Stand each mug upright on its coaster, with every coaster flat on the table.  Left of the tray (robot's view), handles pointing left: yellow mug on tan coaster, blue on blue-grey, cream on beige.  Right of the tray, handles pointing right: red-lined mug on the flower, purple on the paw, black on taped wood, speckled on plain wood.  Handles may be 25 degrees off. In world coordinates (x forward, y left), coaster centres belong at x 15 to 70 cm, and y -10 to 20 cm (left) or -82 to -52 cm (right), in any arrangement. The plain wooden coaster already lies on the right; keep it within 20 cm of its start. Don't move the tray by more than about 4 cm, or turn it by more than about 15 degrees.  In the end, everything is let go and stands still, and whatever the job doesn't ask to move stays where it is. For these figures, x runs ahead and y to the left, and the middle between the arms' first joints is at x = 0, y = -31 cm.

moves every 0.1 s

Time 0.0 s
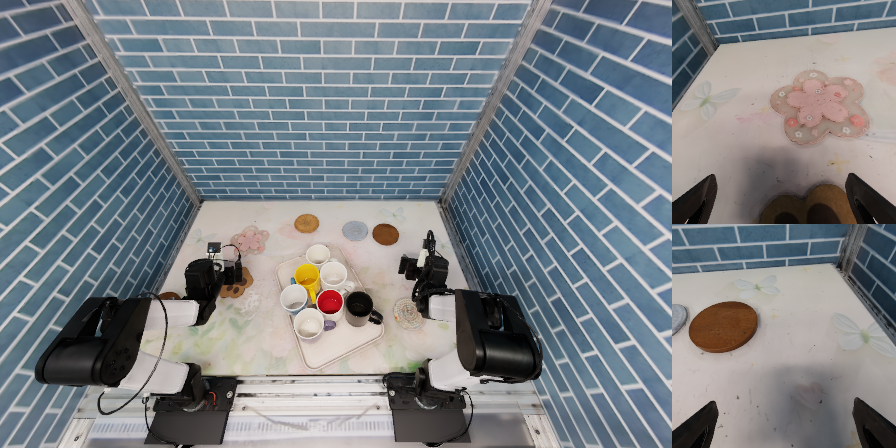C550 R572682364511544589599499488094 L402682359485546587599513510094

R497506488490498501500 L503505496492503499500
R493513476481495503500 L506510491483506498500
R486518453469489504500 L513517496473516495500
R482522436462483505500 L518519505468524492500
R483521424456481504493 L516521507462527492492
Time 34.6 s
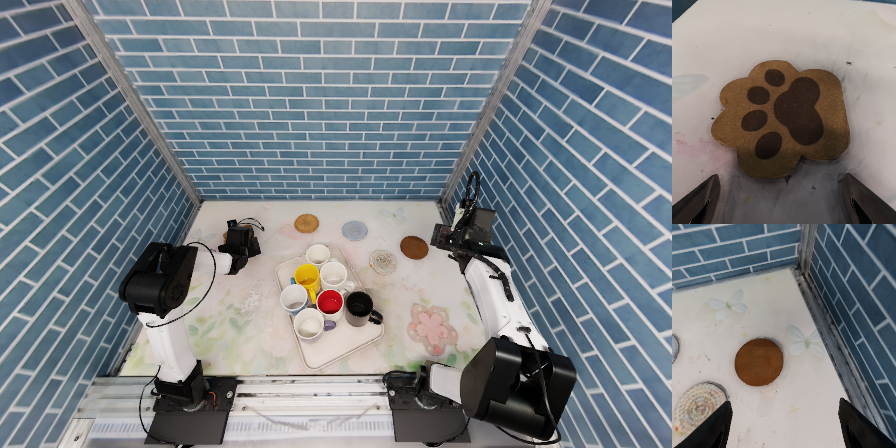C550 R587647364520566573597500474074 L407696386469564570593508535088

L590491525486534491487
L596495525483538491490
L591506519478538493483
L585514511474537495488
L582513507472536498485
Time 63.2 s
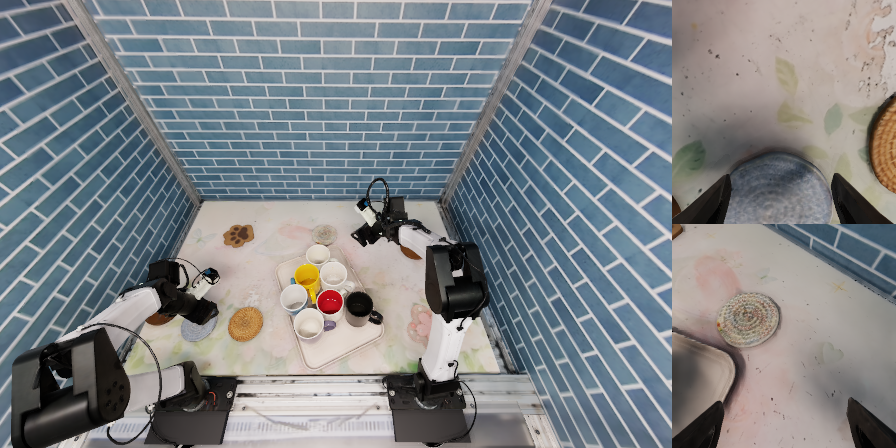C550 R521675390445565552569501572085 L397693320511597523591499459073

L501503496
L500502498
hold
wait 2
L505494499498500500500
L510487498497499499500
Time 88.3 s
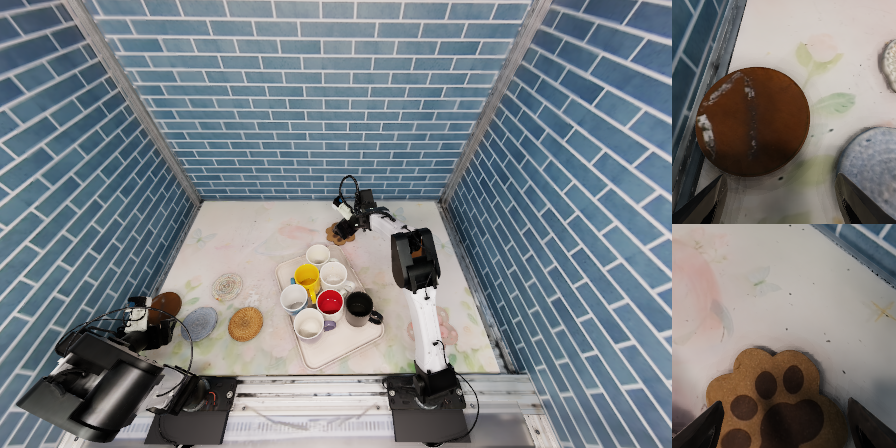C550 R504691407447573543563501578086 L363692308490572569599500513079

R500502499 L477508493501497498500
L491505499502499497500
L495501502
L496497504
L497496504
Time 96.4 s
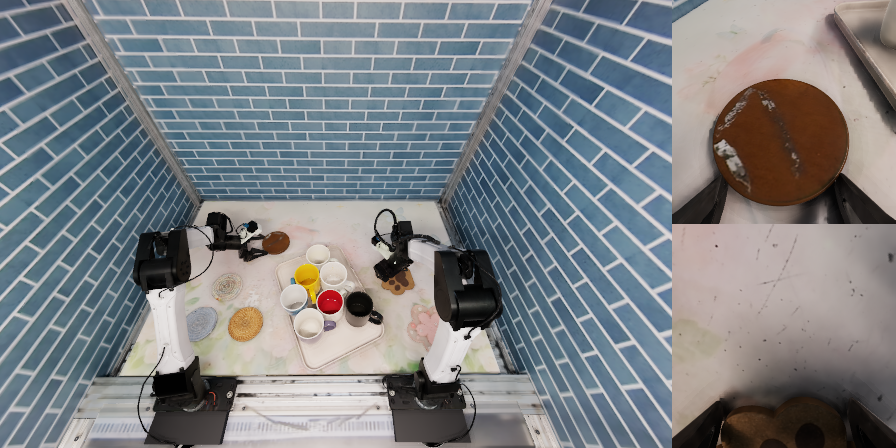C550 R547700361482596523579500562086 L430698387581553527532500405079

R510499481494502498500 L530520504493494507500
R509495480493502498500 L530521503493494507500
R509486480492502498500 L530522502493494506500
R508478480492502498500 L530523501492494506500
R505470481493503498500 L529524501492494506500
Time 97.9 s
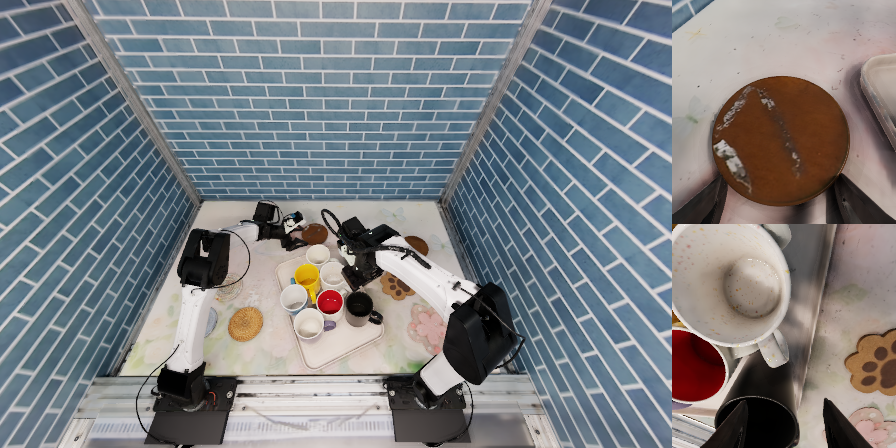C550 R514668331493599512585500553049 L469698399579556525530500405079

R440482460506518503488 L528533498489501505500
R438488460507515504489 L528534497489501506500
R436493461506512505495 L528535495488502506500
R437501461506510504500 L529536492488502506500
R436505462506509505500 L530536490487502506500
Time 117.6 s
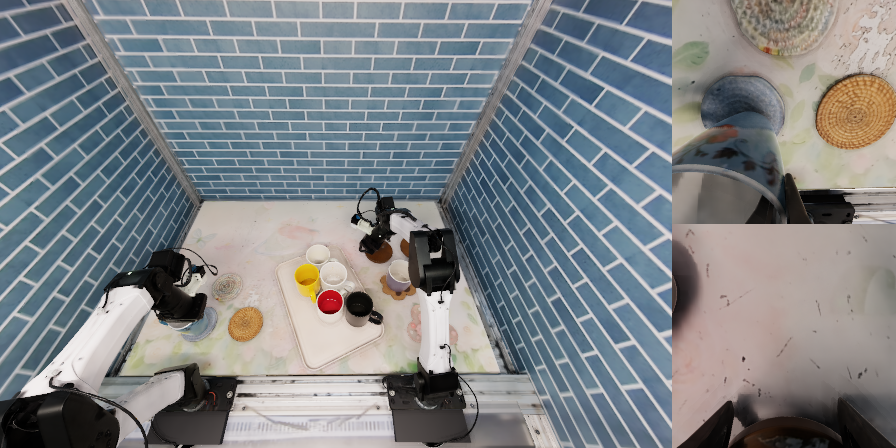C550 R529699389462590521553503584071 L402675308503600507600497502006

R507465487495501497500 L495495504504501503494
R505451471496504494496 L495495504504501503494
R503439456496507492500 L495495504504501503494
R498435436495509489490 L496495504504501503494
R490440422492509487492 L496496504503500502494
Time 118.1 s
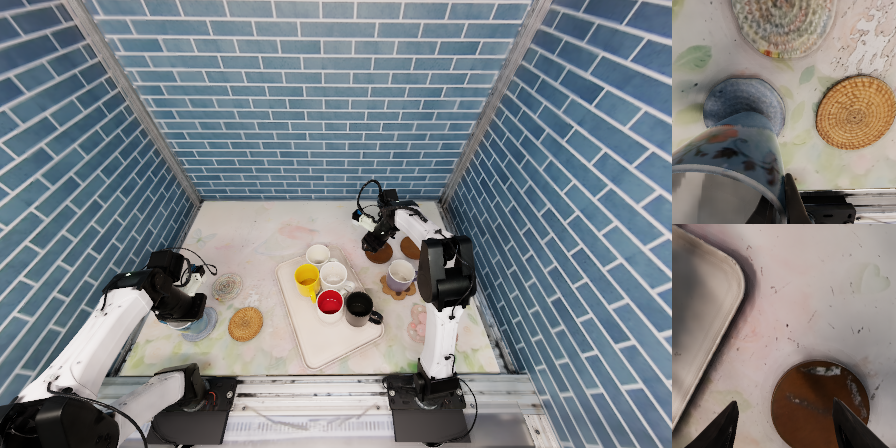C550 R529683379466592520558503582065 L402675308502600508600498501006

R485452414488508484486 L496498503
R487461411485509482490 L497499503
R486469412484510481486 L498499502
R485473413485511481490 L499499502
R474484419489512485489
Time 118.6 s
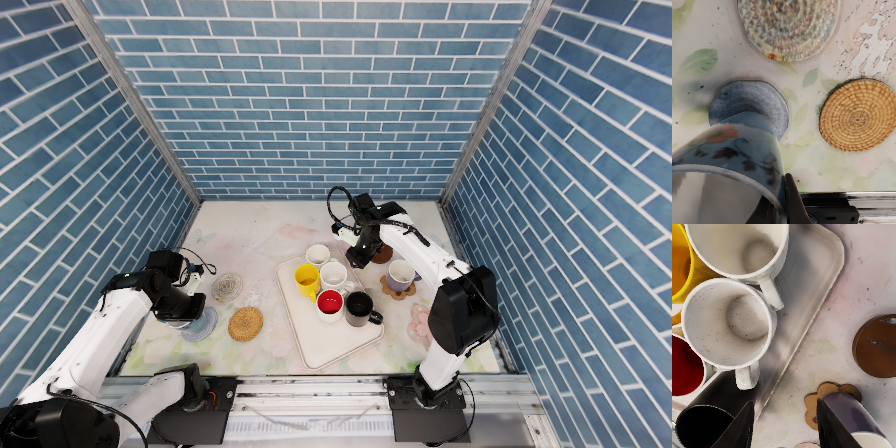C550 R516663348481597512561502579043 L401675309501600510600499501006

R466493426493513488494
R454509437497513493495
R446520447501513497500
R452529459502509499500
R459531470503506500500
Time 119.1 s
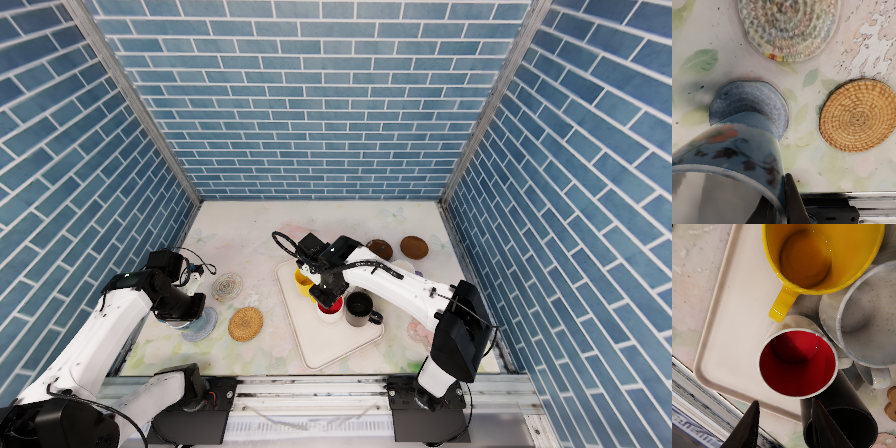C550 R492667317487599506564503577036 L401675309501600510600499501006

R479528483502502498500
R495526490500498494500
R504519498500498493500
R506512501500499494500
R505508502501499495500
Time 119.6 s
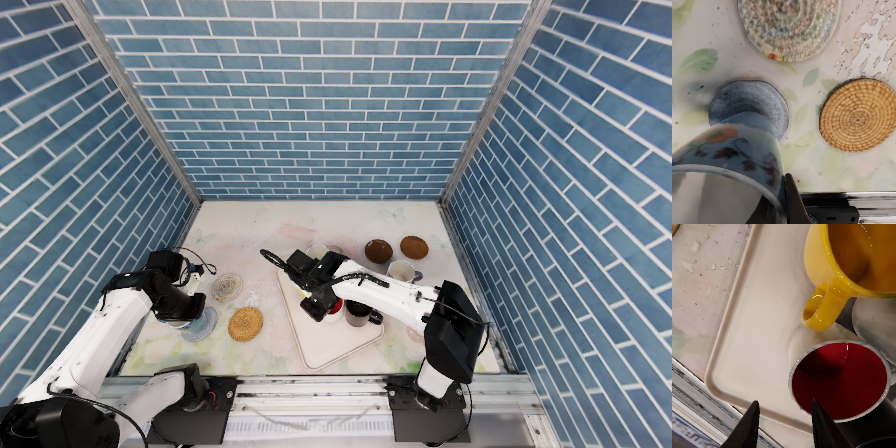C550 R488673313488599506564504577036 L401675309501600510600499501006

R506507502501499495500
R506507502501499495500
R506507502501499495500
R506507501501499495500
R505505500500499496500
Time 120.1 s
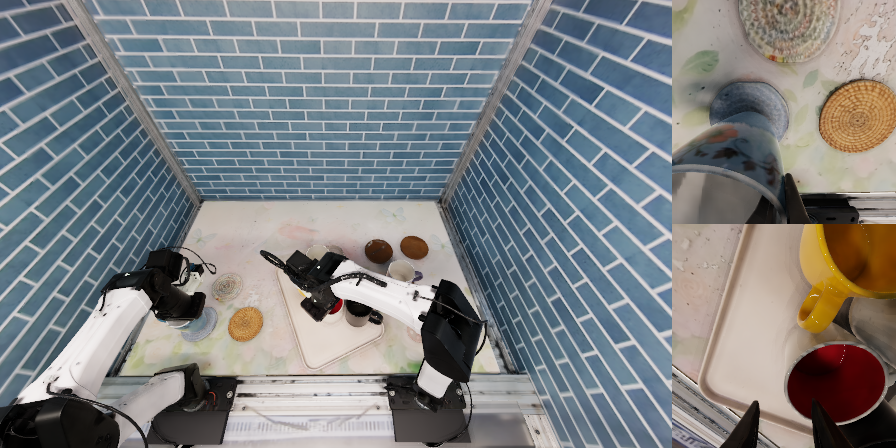C550 R489674313490599506564501577036 L401674309501599510600499501006

R503502500
R502500499
hold
hold
hold
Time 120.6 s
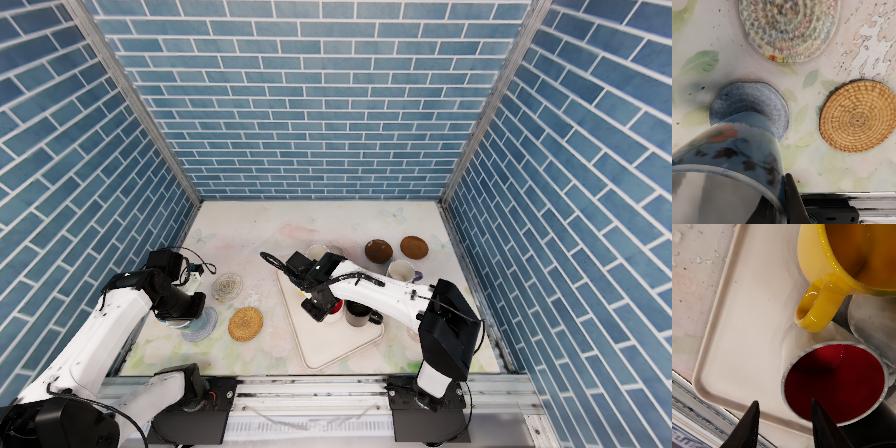C550 R489675313492599506563500578036 L401674309501599510600499501006

hold
R499498501
R498498501
R498498501
R498498501
R498498501
R495503503502501503500 L498505506502501501494
R491508504503501504500 L496511511504501501494
R491517504503501504500 L497514508503501501494
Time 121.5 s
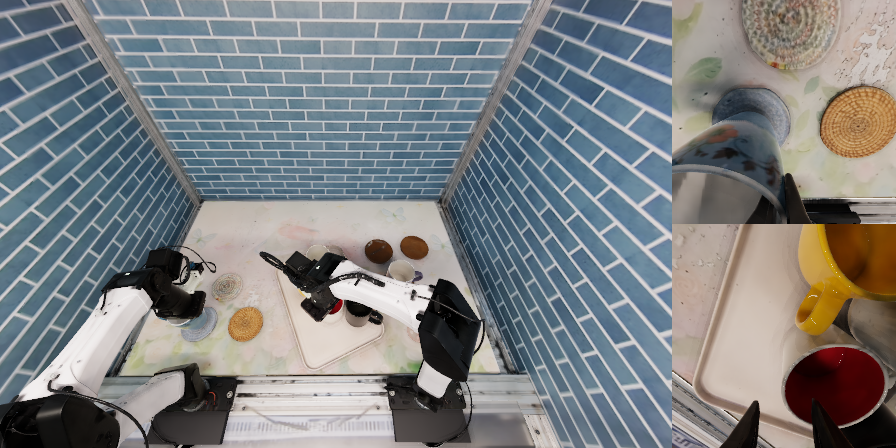C550 R488675314491599507563500578036 L401675312500599513600500502006

R492526503503501504500 L499516501500500500494
R496532502502501502500 L501515493497500499530
R497534502 L502513489495500499530
R501524500500501500487 L502511490495501499522
R506516497499501498487 L503511489495501499500
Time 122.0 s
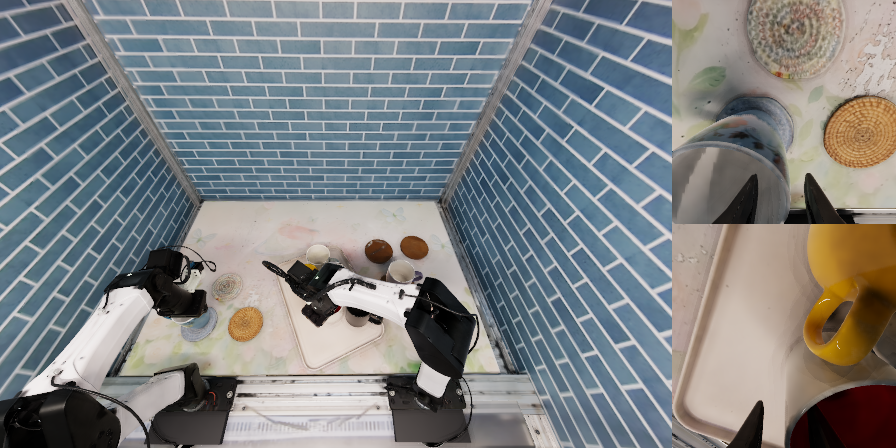C550 R488685313490599508562500578027 L400676313500599514600500502034

R505508497499501499470 L503510487494501499500
R504506498499501499476 L503508486494501499500
R504506498499501499492 L504499482492501498500
R504506497499501499495 L505491478490501498500
R504506497499501499495 L505480479491501498500
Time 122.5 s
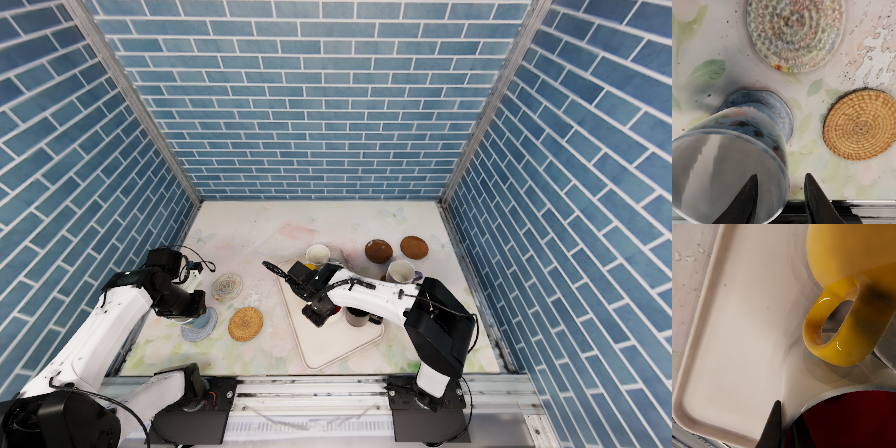C550 R488685313491599508562500578006 L400674311500599512600500502034

R504506497499501499495 L505474481492501498500
R509492495498501497495 L508477487494500499500
R515479492497501494495 L511482492495499499500
R517458491497501493495 L529489506497497499500
R517437492497501494495 L546493518498496499500
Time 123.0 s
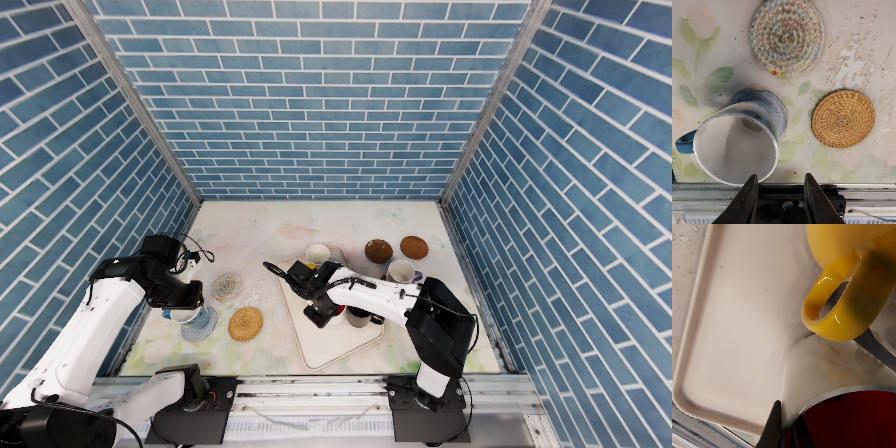C550 R491682312496600504562499578006 L405663314499599513600501500034

R512421496500501497495 L563500528499500498500
R511415497 L569504533500502498500
R523420496502505500495 L571506534499507499500
R535427495503509500495 L571506534498512500500
R558447494504517502495 L569507533497514500500
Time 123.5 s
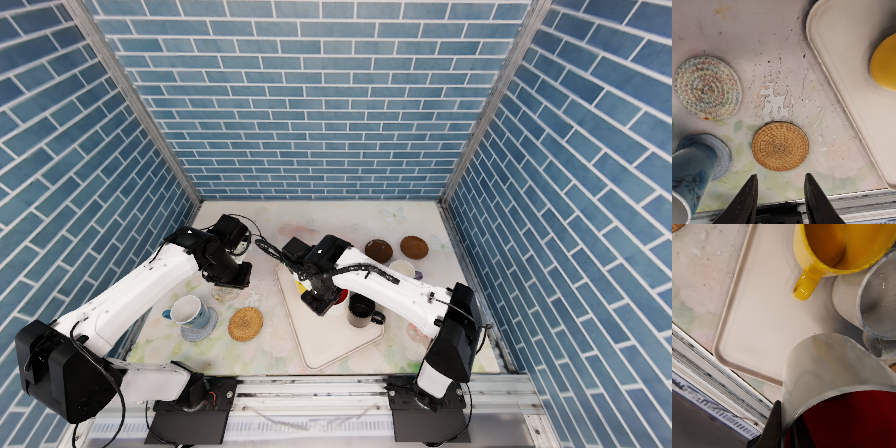C550 R493657311495600504565500576006 L434662329503599512599499484034

R573461496506523503495 L566509531496515501500
R586477497506526503495 L564511528496511502500
R590488496505526501495 L564513526496507502500
R586501499505524501495 L555516520496505502500
R582509502506522501495 L544519516497503502500
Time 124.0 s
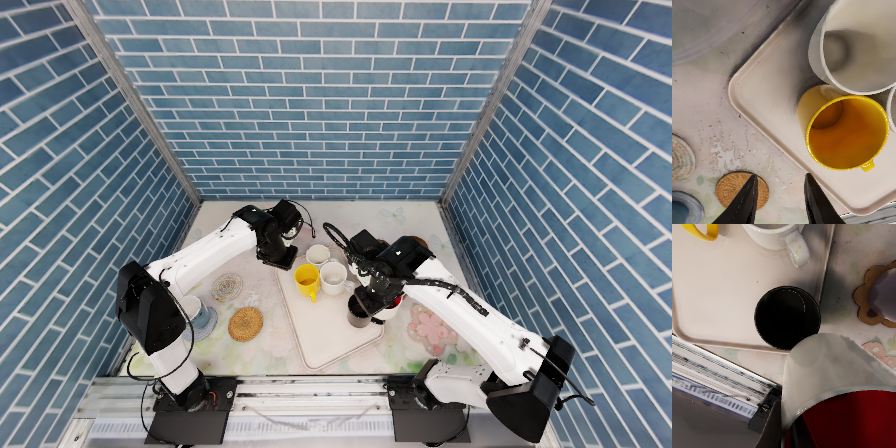C550 R527653309495600508587500550006 L462665345506599512595498468034

R577520504508517501495 L525520507497502502500
R571526508510512502495 L513519502498501502500
R567536510511507501495 L503515496497501502500
R564542513511504501495 L500511493497501503500
R551542512510503500495 L498511491496501503500
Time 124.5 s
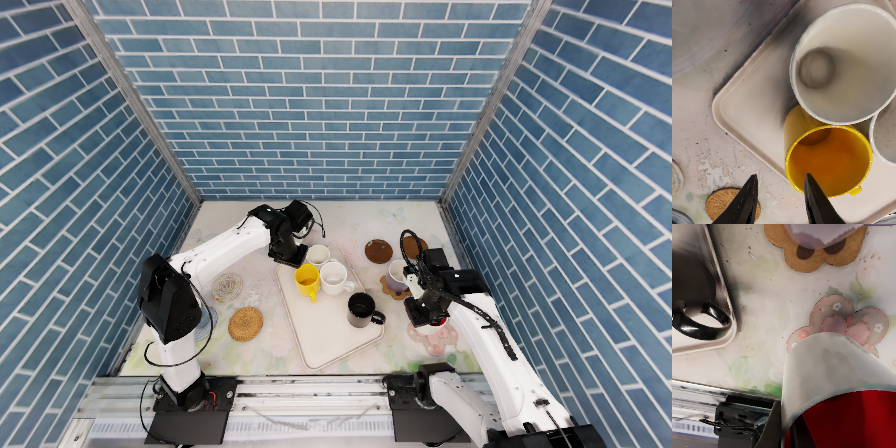C550 R558670307498599510597499523006 L467668348506599513594498467034

R540538512509503500495 L498511491496501503500
R521526506506502500495 L498511491496501503500
R509518499502504501495 L498511491496501503500
R503506500502503501495 L498511491496501503500
R502500503503502501495 L498511491496500503500
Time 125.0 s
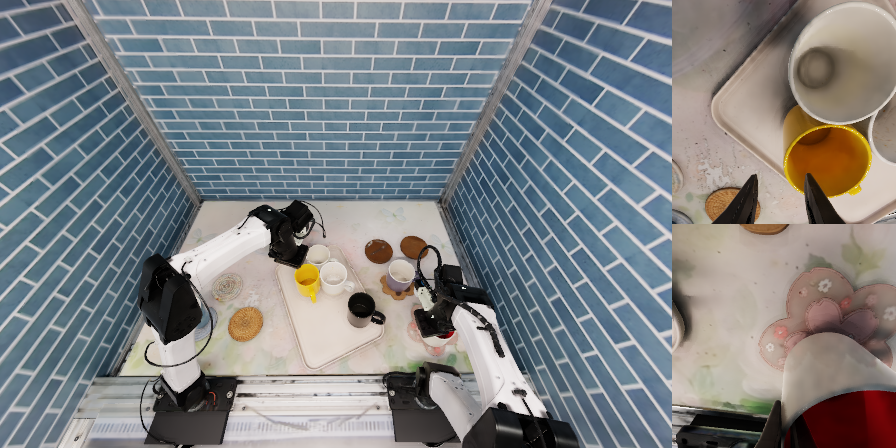C550 R565682304497600507598501518006 L467668347506599512594499467034

R502495506504502500495 L497510492496500503500
R502495507505501500495 L497508493497500503500
R502495506504501500495 L497504496
R502495506504501500495 L498502497
R502495505504501499495
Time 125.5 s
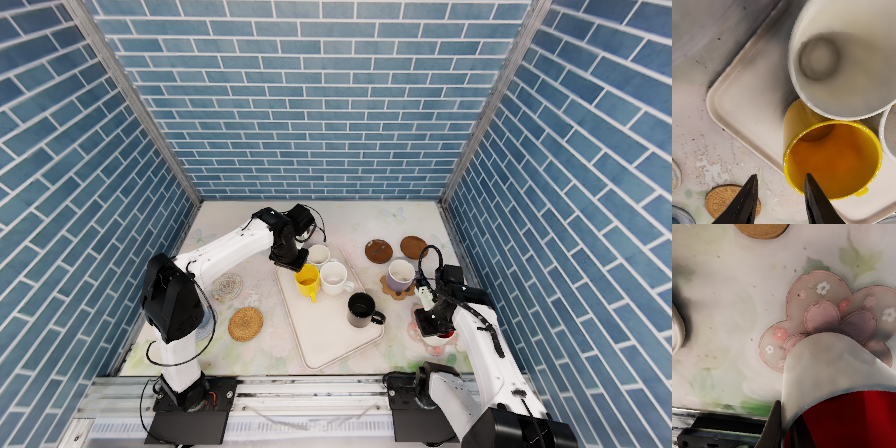C550 R565682304497600509599501517006 L467671346503600509594500466034

R501495504503500499495
R501496504
R501498503
R501498503
R501498502
R501498502
R501498502
R501498502
R500498502
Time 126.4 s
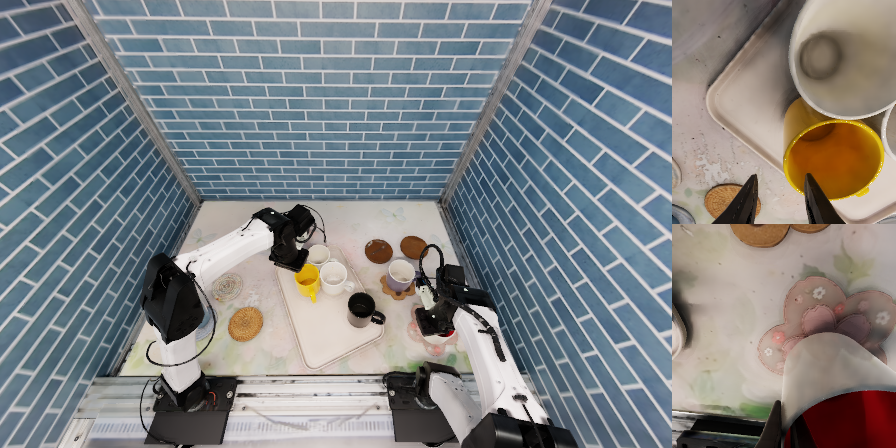C550 R566681305497599511599501517006 L467671346503600509594500466034

hold
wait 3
L503504503501500499500
L505509506502500498500
L507517508503500497500
L509523511504500496500
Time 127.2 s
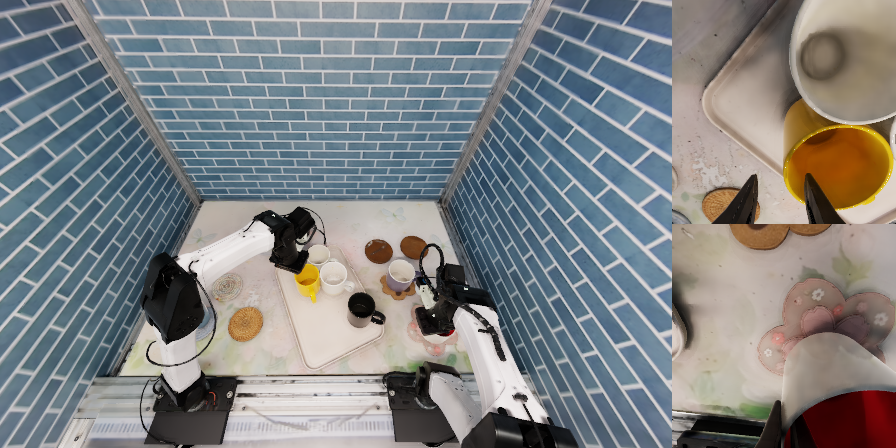C550 R566681305498599511599501517006 L467673345503600509594500466034

L508526510504500497500
L509527510503500497500
L505520505501500498487
L501512501499500500487
R503506506502500500495 L501504500499500500470
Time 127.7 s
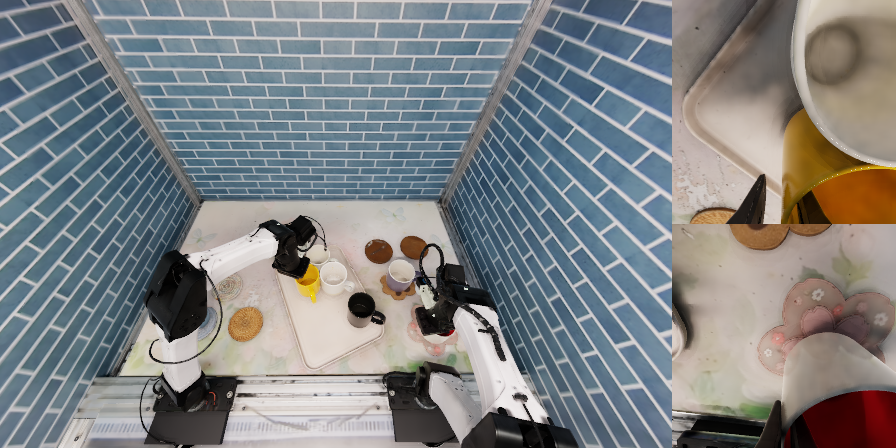C550 R566681305498599511599501517006 L467682345503600509594500466015

R506511512504499499495 L502501501500500499477
R505514509503499500495 L501502501500500499492
R502516502501500500495 L502502501500500499494
R500515493498499501530 L502502501500500499494
R498513489496499501530 L502501501500500499494
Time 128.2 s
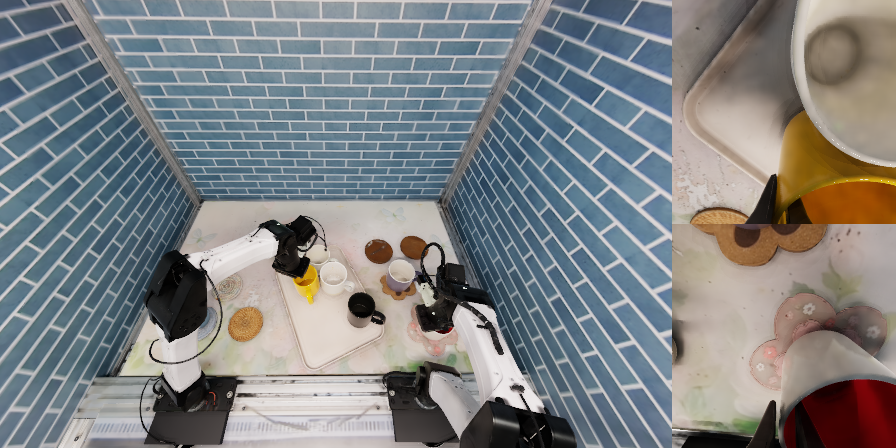C550 R567683309499599515599499516023 L467682345503600509594501466007

R498510490496499501522 L499488496498500500494
R497510489496499501500 L496474492495500501494
R497509487495499501500 L494453489494500502494
R496508486494499501500 L496434490496500501494
R496499482492499502500 L497423494
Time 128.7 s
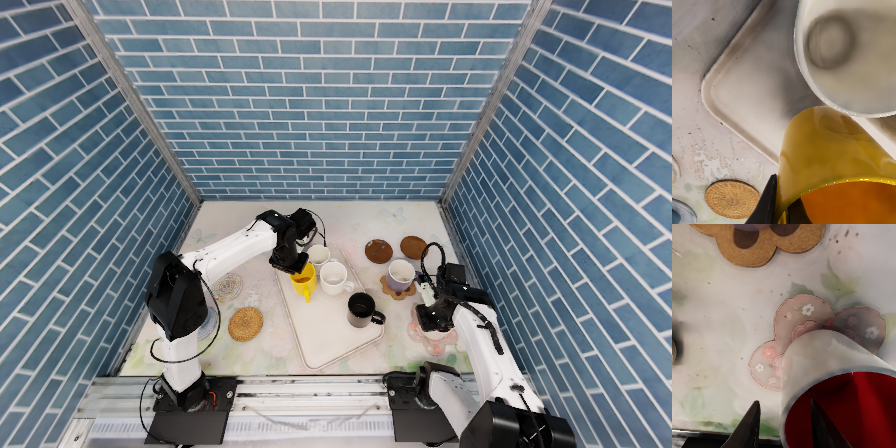C550 R567683309499599515599499516034 L465674344499600505594502466007

R495491477490499502500 L495423491498500500494
R496480479491499502500 L493445491501518497494
R496474482493499502500 L493468492504535494494
R492475488495502501500 L488495490507550494494
R488478493496504501500 L488501492511558491494
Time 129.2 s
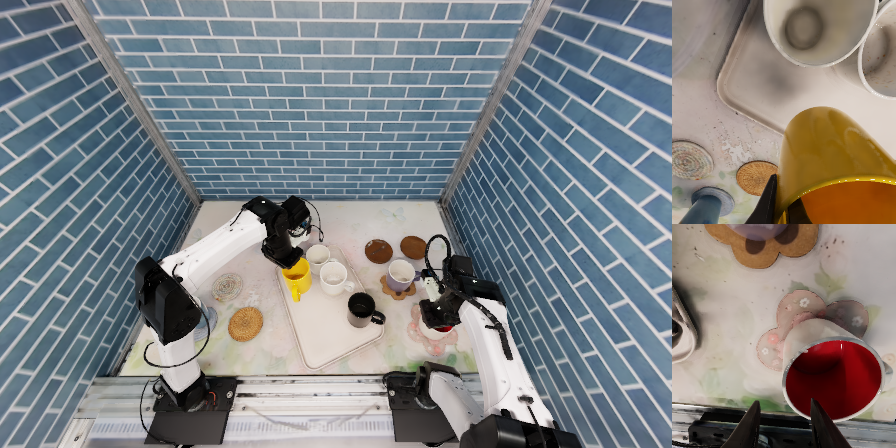C550 R567673308498599513599500515034 L462662340502600503580500441007

R467481509499511501500 L485498489511559489494
R449482524503518501500 L484496486510558489494
R430486535504515502500 L484495482508557491494
R425489540506513502500 L482497479506556492494
R423493541506508501500 L482496478505556493494
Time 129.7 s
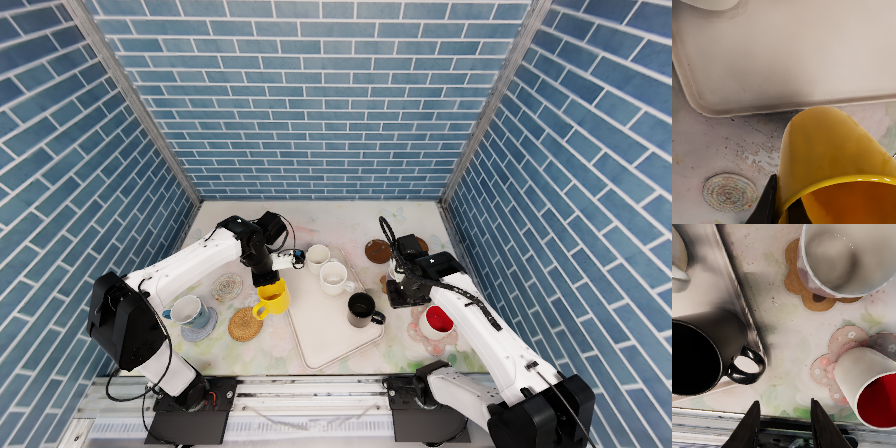C550 R541665319497599517599500514034 L451669331508600499528497404007

R422494541506503501500 L481496478504556493494
R422496540506501501500 L480496477503556493494
R422501539505500500500 L479496475502556494494
R424508535503502499500 L478496474501555494494
R425513532502504498500 L477496473501555495494
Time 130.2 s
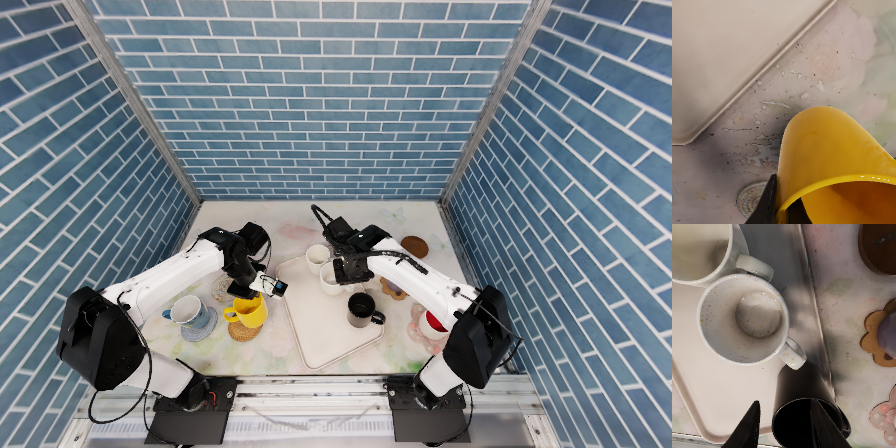C550 R506664335495597522598501519034 L441673322507599493466496406007

R435517528502504498500 L479498476501549495494
R444519523502503498500 L480500479502543496494
R467520513501501498500 L487503485501524497494
R482519507500499498500 L493506491500506497494
R495515501500499497500 L499502497
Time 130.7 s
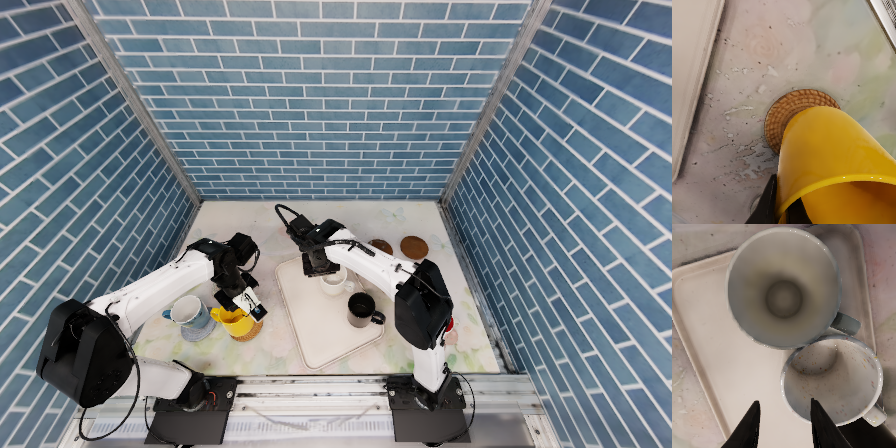C550 R488669342495597523598501518034 L434677316506599489436496424007

R499510500 L500497500501498498494
R500507500 L501493500501499497494
R500507500 L501492498
R500507499 L501492497
R500507499 L501492497
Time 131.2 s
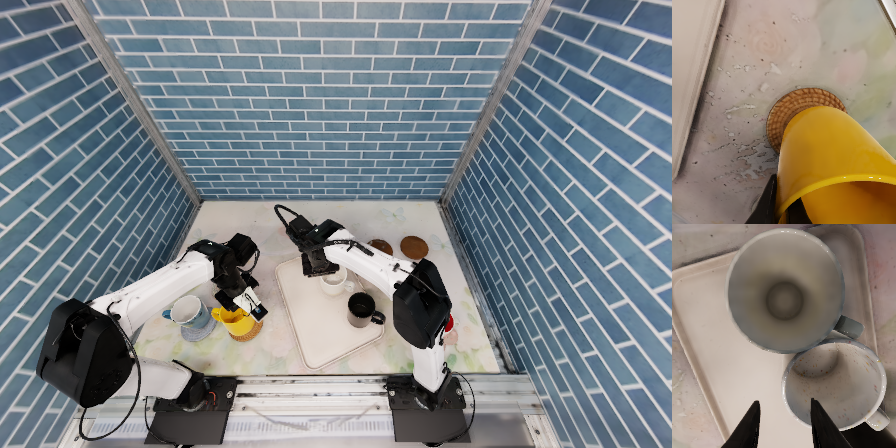C550 R487670343495597523598500518034 L434678317507599491436497423007

R500507499 L501492496
R501506499 L501493496
R502504499 L501494497
R502502499 L501496499
R502502498 L501498501
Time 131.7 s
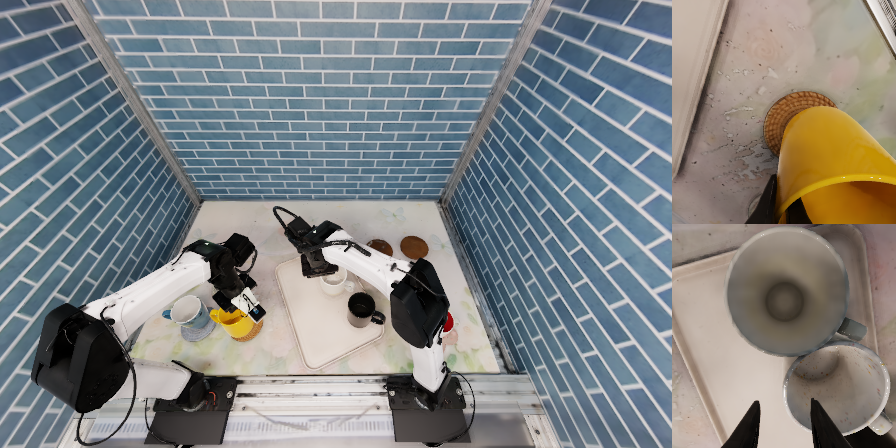C550 R487671343497597524598499519035 L434676315508599489437497423007

R502502498 L501498502
R502502498 L501498503
R502502498 L501499503
R501502498 L501500502
hold
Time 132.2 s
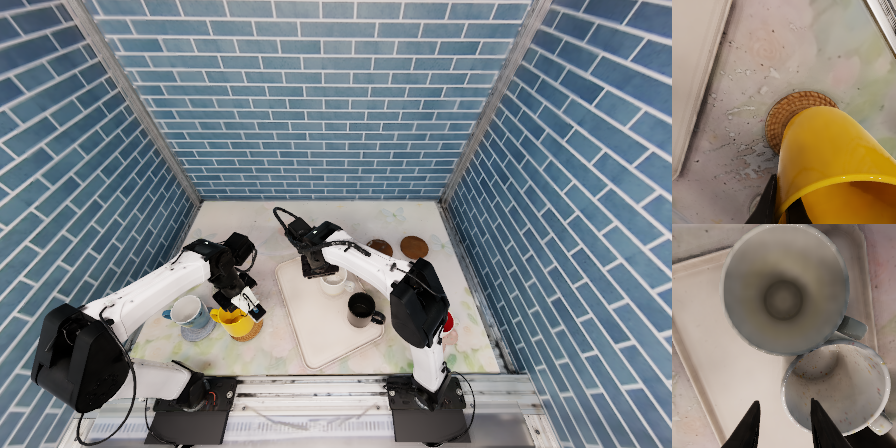C550 R487672343497597523598498519035 L434676316509599490437498423007

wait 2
R497504502500500501500
R494509505501500502500
R492517506502500503500
R491524507502500503500
R492528506502500503500
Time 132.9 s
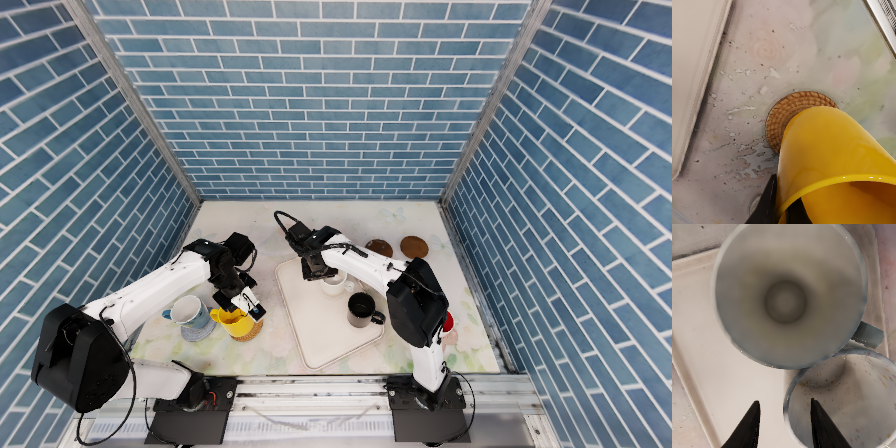C550 R487677343496597524598499519035 L434676316509599490437498423007

R492528506502500503500
R496519502500500501488 L502507506502500500494
R500510498498500499487 L503513510504500499494
R500503498499500500470 L502515507502500500494
R500501498499500500477 L499518501
